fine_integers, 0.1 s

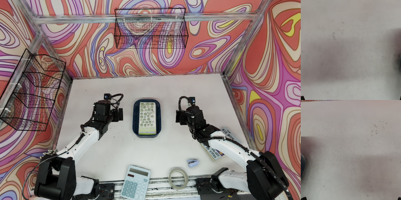R 356 -183 140, 82 8 -56, 4 -100 -7, 91. L 388 219 130, 74 -7 -67, -7 -100 3, 91. Camera -84 30 937, 55 -3 -83, -5 -100 0
35602,-18264,13999,-27065,-64,-14233,9080,38803,21914,13020,28179,-795,12529,9080

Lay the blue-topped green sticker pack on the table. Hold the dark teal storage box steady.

33834,-16666,14255,-28109,636,-12597,7218,38142,20356,13520,28787,-381,10675,9080
